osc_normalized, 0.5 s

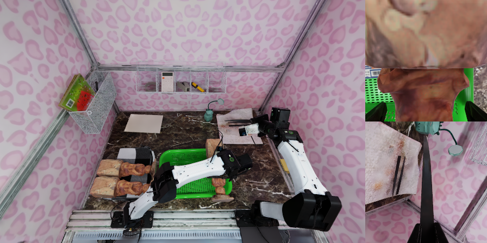R 396 -316 276, 81 11 -58, 52 31 79, 15. L 185 -125 129, 31 -1 -95, -1 -100 0, 91. Camera -119 52 889, 65 0 -76, -1 -100 -1

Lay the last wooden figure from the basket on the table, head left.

[0.000, 0.000, 0.000, 0.000, 0.000, 0.000, 1.00, -0.001, 0.007, -0.002, 0.008, 0.003, -0.002, 0.40]
